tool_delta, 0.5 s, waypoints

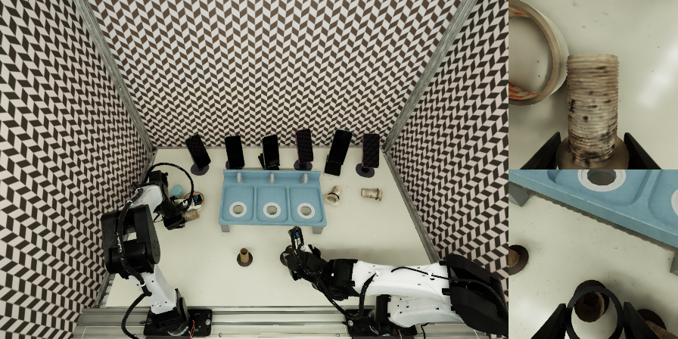R 121 813 304, -30 69 66, 91 -1 42, 48. L -291 851 450, 13 98 15, 42 8 -90, 56. Camera 892, -1 78 63, 100 1 0

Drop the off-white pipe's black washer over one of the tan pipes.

R506495504500500501484 L500505508500500500482
